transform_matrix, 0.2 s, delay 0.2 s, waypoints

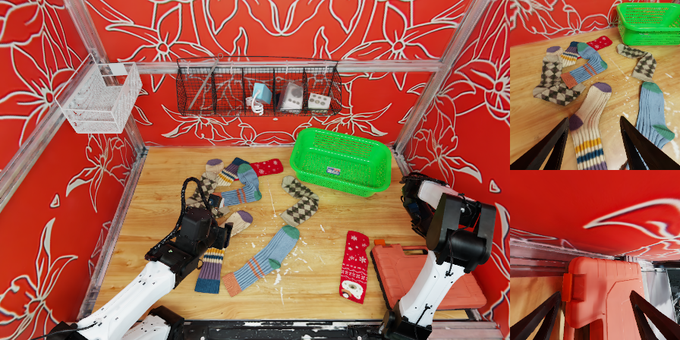R 241 -518 70, -44 -61 -66, -82 -2 57, 92. L 288 180 137, 76 -27 -59, -34 -94 0, 70. Camera -133 65 875, 65 1 -76, 0 -100 -1
right matrix: 0.363 -0.821 -0.440 0.241 -0.790 -0.020 -0.613 -0.518 0.494 0.570 -0.656 0.070; gripper: 0.092
left matrix: 0.557 -0.336 0.759 0.288 -0.200 -0.942 -0.271 0.180 0.806 -0.001 -0.592 0.137; gripper: 0.070

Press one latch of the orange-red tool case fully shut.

right matrix: 0.376 -0.817 -0.438 0.242 -0.783 -0.028 -0.621 -0.519 0.495 0.576 -0.650 0.068
left matrix: 0.557 -0.334 0.760 0.287 -0.197 -0.943 -0.270 0.179 0.807 0.000 -0.591 0.136
